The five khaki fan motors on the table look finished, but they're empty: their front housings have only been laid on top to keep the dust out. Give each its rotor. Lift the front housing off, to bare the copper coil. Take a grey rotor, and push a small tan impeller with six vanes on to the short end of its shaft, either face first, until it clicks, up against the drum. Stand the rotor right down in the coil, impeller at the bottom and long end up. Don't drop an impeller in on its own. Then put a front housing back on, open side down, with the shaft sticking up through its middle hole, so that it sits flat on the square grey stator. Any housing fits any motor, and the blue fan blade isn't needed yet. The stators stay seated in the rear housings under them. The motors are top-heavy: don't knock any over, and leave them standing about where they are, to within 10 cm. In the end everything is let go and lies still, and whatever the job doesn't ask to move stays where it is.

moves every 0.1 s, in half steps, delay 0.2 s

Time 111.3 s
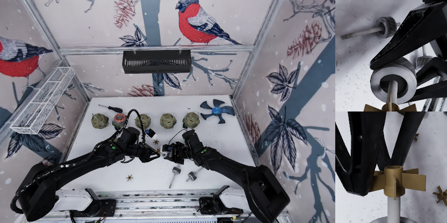C551 R494692334420556522511478597043 L485686332577562512552449431032

R488480499505494507490 L523504500
R493486499503496505490 L514502501
R496488502 L510500500
R497490500 L506498502
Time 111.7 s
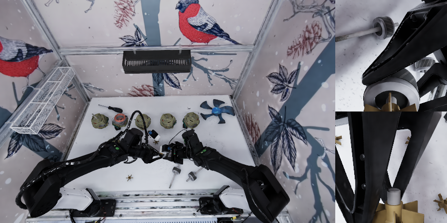C551 R492690334418553520508477597043 L488688331578562511550449430032

R497490500 L506498502
R497492500 L506498502
R497492500 L506498502
R497492500 L506498502
R497492500 L506498502
R497492500 L504498501
R497492500 L504498501
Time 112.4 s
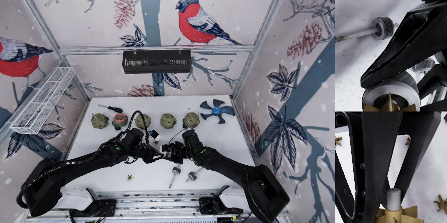C551 R492690334418553520508477597043 L488688331578562511550449430032

R496492499 L504498501
R496492499 L502496501
R496492499 L498494503
R496492499 L496494502
R496492499 L493492502
R496492499 L494492501501500498514
R496492499 L494492501501500498511
R496494499 L494492498501502498507
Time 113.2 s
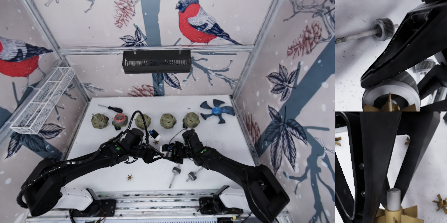C551 R492690334418553520509477597043 L489688331578562511550449430033

R504508501 L491496498
R506508499 L492496497
R506508499 L492496497
R504508501 L492496497
R504508501 L492496497
R504508501 L488492496
R504508501 L482488494
R504510498501502493490 L469480494
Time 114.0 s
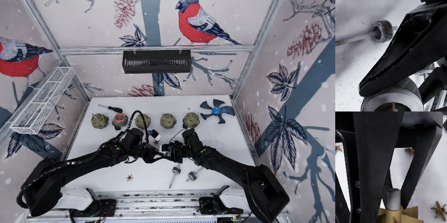C551 R491688334416551519507475597043 L489687332579561512550449430042

R502514497501500488490 L459474491
R501514496509496479490 L452464490499510504500
R503516500512496471490 L447454489501516506500
R503514505520492462490 L451442497502528507500
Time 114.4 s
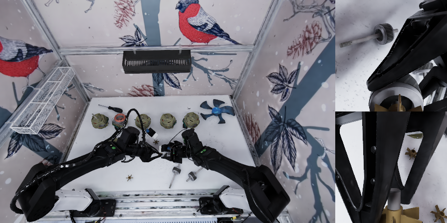C551 R490687333416550519505473596043 L485684332579560513550450429042

R508520506523492455490 L456430498507538508500
R511528506525490449490 L458428498508550509500
R515538504526490444490 L461440492506556512500
R519546505524490440490 L460452486502560514490
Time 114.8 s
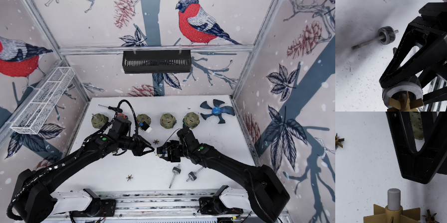C551 R487684333420557520495462592043 L477673336579561510544456422042

R521546506526492439490 L458452479502562514489
R522542507526492439490 L463454473499558512494
R524540509528492438490 L468458470497552510500
R525538510528492438490 L478474467492542507500
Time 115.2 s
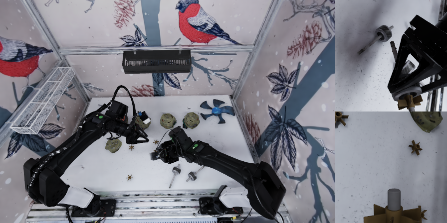C551 R485685332431569523479451584043 L473662342575566497526467409033

R527538511531492438490 L485482468489532507500
R530536514531492438490 L496494469486520504500
R532534515532492436490 L505496474486512502500
R532530518532492436490 L512500479487508500500
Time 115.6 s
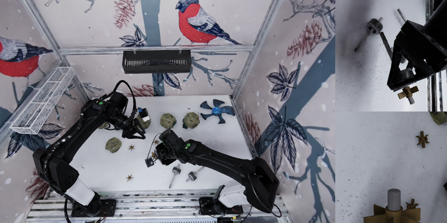C551 R484686332445578530461445574043 L471658343570570486510472405032

R532528518532492436490 L514500488487504500500
R535528517534492435490 L517500491488504499500
R536526516535492436490 L519498495488502499500
R538524517536490434490 L521498496490500500500
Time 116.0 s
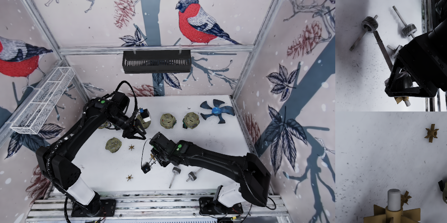C551 R482687332459583538444444561043 L471658342569570483507471405032

R538522517536490434490 L522496497490500500500
R538518520538492433490 L521498499490500500500
R538516520538492433490 L520498500490498500500
R539514521540492433490 L519502502490498500500
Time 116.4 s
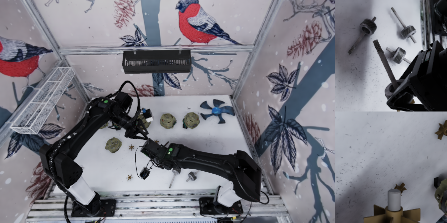C551 R481688331472584547428449548043 L474659342569570482505470405032

R541512522540490433490 L520502500490498500500
R543508523542490431490 L524506499490498500500
R543506523542490431490 L527508498490498500500
R543502523536496442490 L522508497490498500500
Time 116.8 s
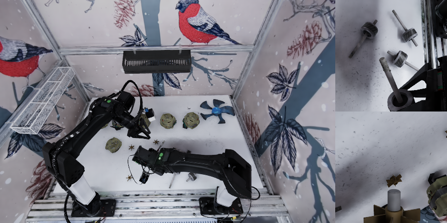C551 R480689331484580558416459534043 L476659344569570482505470405032

R544502522531498448490 L519512495489498501500
R544498522527500453490 L516514492489498501500
R542498521529498454490 L516518490488498503500
R541500519525498456490 L513520490488498503500
